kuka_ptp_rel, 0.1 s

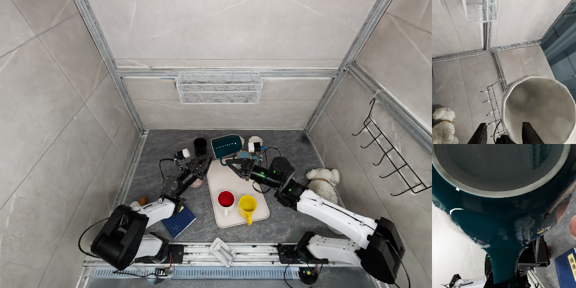R joints 42 69 46 22 -22 71, 257 12 328, 43 90 0, 29 -14 -95, 14. L joints -24 77 22 75 24 -92, 305 96 291, 62 -71 32, -28 17 94, 34. Camera -116 68 891, 64 0 -77, 0 -100 0

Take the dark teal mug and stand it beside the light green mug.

R: GRIP(0.0)
L: PTP_REL {A1 -0.33, A2 0.59, A3 1.08, A4 -0.51, A5 -0.36, A6 0.13}
L: GRIP(33.9)
